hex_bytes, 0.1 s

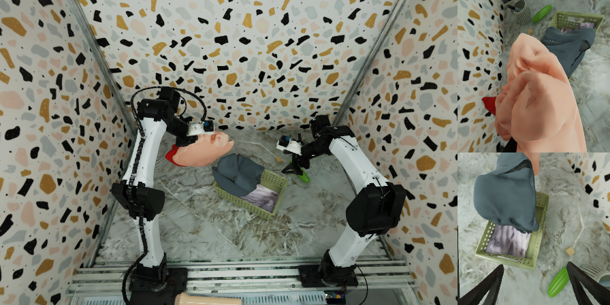R 233 664 502, -59 79 17, 24 -4 97, 93. L -109 572 534, 52 81 29, 1 33 -95, 12. Camera 875, 0 77 64, 100 0 0

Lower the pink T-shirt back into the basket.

8227E98038228107C70038008008008088057FCFFF
